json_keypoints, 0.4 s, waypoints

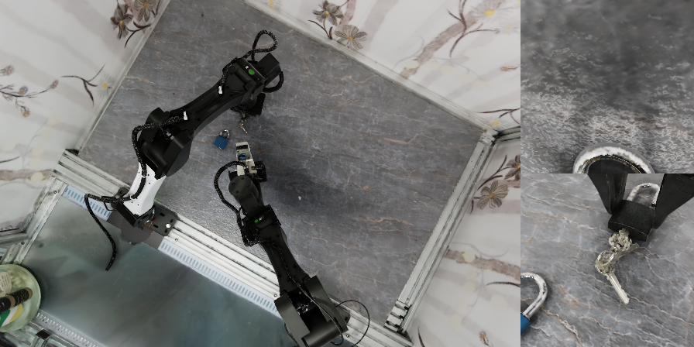R 304 114 70, 67 53 -53, 62 -78 1, 0. L 433 184 22, -5 2 -100, 26 -97 -3, 31. Camera 234 31 920, 5 2 -100, 48 -87 1
{"right": {"points": [223.9, 50.6, 133.4, 297.7, 121.7, 70.1, 310.2, 106.1, 70.3]}, "left": {"points": [439.3, 181.6, 141.6, 439.3, 159.2, 21.0, 426.1, 208.7, 22.7]}}

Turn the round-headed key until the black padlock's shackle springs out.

{"right": {"points": [223.7, 51.1, 133.3, 298.0, 121.6, 70.0, 310.3, 105.9, 70.2]}, "left": {"points": [443.0, 168.6, 135.6, 446.6, 150.6, 15.4, 436.7, 188.2, 15.7]}}
